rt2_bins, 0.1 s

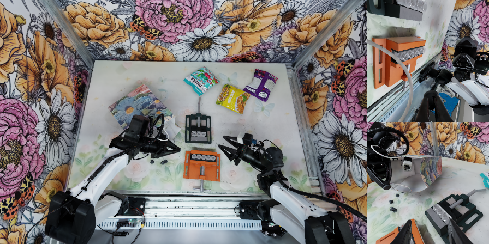R 258 -113 161, 48 87 -12, 84 -50 -20, 43. L 223 79 153, -2 -89 -45, 22 -44 87, 9. Camera 58 51 912, 35 0 -94, 4 -100 1

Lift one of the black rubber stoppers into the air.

0 125 136 130 131 127 138 139 131 123 131 118 128 128 240
